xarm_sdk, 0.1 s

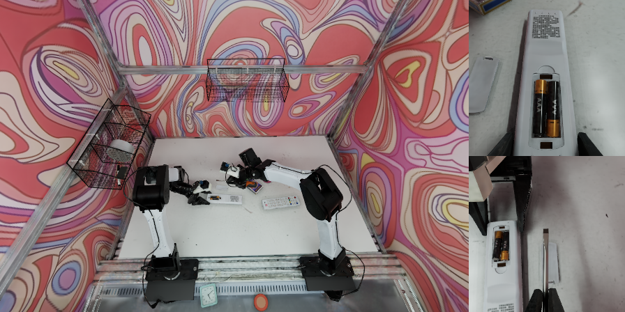R 359 78 93, 14 70 -70, 98 -18 3, 4. L 311 186 16, -8 -80 -59, -100 7 3, 50. Camera -141 57 891, 64 -1 -77, -2 -100 -1
right.set_servo_cartesian([358.7, 78.2, 92.8, 177.8, -45.3, 81.4])
right.set_gripper_position(41)
left.set_servo_cartesian([311.1, 186.0, 15.7, 177.1, -53.7, -91.8])
left.set_gripper_position(480)

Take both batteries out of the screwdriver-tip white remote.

right.set_servo_cartesian([383.9, 85.0, 85.4, 181.1, -42.0, 72.7])
right.set_gripper_position(0)
left.set_servo_cartesian([307.2, 181.0, 14.5, 178.4, -53.8, -93.9])
left.set_gripper_position(89)
